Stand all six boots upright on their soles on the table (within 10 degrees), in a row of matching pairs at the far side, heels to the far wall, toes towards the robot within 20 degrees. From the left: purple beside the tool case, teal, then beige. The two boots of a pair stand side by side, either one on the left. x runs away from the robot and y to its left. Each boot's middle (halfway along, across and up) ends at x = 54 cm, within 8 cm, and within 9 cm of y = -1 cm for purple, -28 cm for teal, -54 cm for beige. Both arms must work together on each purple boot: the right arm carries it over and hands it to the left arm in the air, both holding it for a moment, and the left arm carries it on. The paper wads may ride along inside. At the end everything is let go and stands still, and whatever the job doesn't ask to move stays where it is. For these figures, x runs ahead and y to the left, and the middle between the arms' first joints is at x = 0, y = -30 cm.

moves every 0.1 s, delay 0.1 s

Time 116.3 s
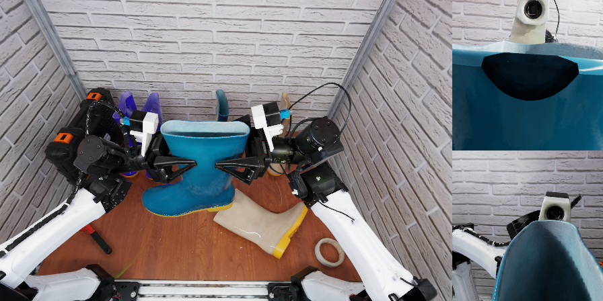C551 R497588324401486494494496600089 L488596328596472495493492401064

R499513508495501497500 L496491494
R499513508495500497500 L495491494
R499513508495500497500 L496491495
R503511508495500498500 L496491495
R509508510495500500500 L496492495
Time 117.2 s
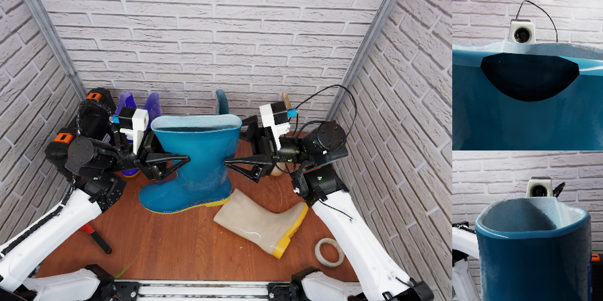C551 R502592328401486496496501600090 L483592329595469499498495400064

R520504495505499500500 L492525531498492503490
R520509494508501499500 L497530537498490504490
R520516494511503498500 L499534544498488504490
R522524497513506497500 L499536552498485503490
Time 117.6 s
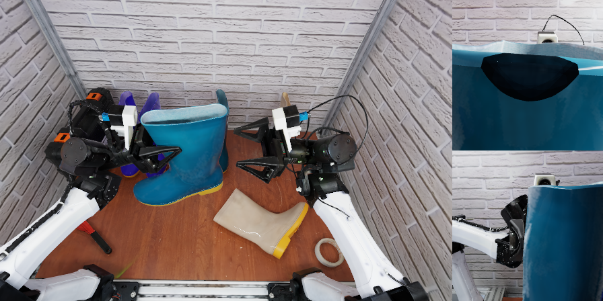C551 R509596330401487497497499600090 L478595337594468508507497400064

R517524500513506497500 L498537556498482502490
R511523502514505497500 L497536556498481502490
R507521503514505498500 L496533554499481502490
R505524507514505498500 L495531553500480503490
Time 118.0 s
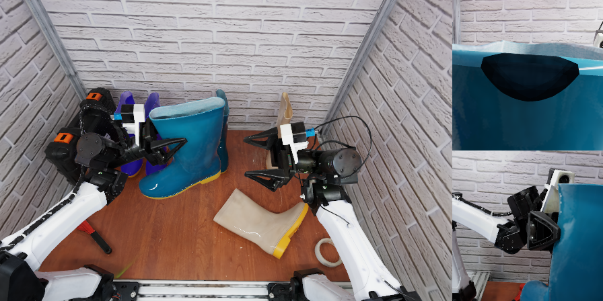C551 R514604330400490502503490599090 L478603351592470523523495403064

R505526510513506498500 L495532553500480503490
R505526511512506498500 L495532551500481503490
R505528513512507498500 L495532550500481503490
R504529514513507498500 L494532549500481503490
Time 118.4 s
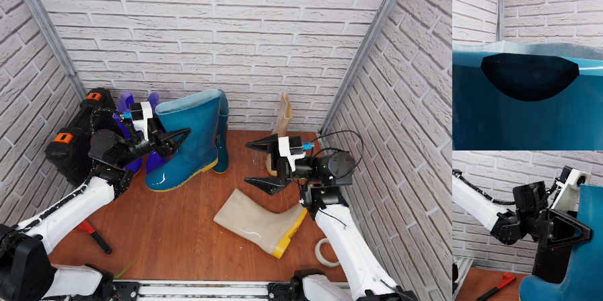C551 R515612333400492505507479597090 L477610365587471541541495409064

R504528515512507498500 L493528546502482503490
R503529516512508498500 L492526544503482504490
R503530518512509498500 L492523543504482504490
R502531520512509498500 L492518540505483503490
